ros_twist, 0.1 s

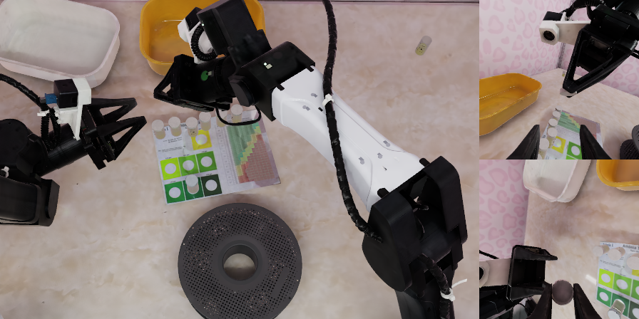R 421 91 182, 18 73 -66, 19 -68 -71, 22. L 402 147 150, 47 -88 4, -87 -45 23, 42. Camera 20 -6 877, 38 -2 -92, -1 -100 2

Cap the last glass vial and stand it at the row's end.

right_twist: {linear: {x: 0.025, y: 0.010, z: 0.007}, angular: {x: 0.03, y: 0.05, z: -0.04}}
right_gripper: {position: 0.000}
left_twist: {linear: {x: -0.008, y: -0.019, z: 0.001}, angular: {x: 0.00, y: 0.00, z: 0.00}}
left_gripper: {position: 0.042}
